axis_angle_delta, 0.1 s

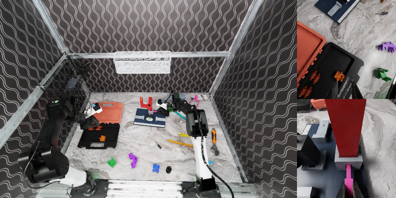R 514 -82 35, 9 86 -50, 99 -12 -2, 11. L 295 287 224, 22 -52 -82, -85 -52 11, 22. Camera -82 -44 870, 66 4 -75, 3 -100 -3

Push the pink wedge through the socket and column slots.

right position: -0.2 1.8 0.5; rotation: 0.06 -0.74 0.67 1.5; gripper: 0.0
left position: 0.0 0.0 0.0; gripper: 2.2
